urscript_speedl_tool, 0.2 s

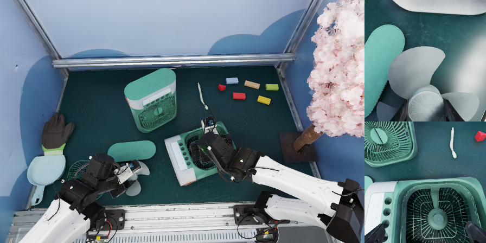R 87 736 343, -24 68 69, 95 3 30, 95. L -200 827 238, 43 81 40, 51 14 -85, 42. Camera 894, 0 86 50, 100 0 0

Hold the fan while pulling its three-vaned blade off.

speedl(in_tool([0.000, 0.000, 0.000, 0.01, -0.01, 0.00]), a=5) # right
rq_move(1) # right
speedl(in_tool([-0.059, 0.013, 0.059, -0.34, -0.67, -0.17]), a=5) # left
rq_move(176) # left
